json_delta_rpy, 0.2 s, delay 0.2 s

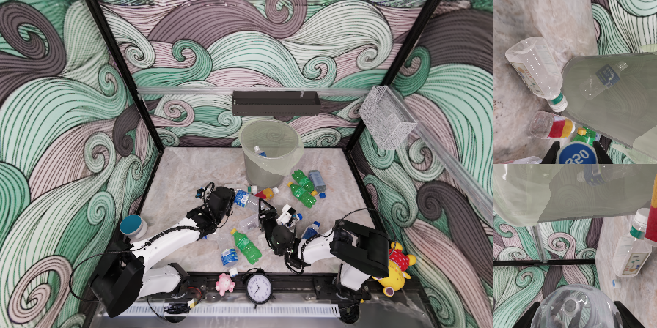R 268 -4 162, 94 34 -3, -3 -2 -100, 59. L 321 122 166, 83 -23 -51, 46 -24 85, 29. Camera -129 54 890, 65 0 -76, 0 -100 0

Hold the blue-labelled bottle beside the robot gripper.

{"right": {"rotation": {"roll": -0.3, "pitch": -0.1, "yaw": -0.2}, "grip": 0.20}, "left": {"position": {"x": 0.0, "y": 0.6, "z": 0.3}, "rotation": {"roll": -0.1, "pitch": -0.1, "yaw": 0.1}, "grip": 0.00}}
